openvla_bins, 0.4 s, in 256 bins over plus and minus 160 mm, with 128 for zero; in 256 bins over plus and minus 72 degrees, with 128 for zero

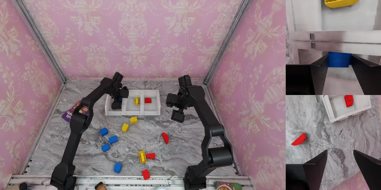R 194 73 843, -8 34 94, 33 -88 35, 56. L -163 36 1053, 13 42 90, 2 91 -42, 38. Camera 880, 0 -63 -78

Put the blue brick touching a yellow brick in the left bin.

131 128 125 128 129 128 164 128 129 129 128 128 128 0
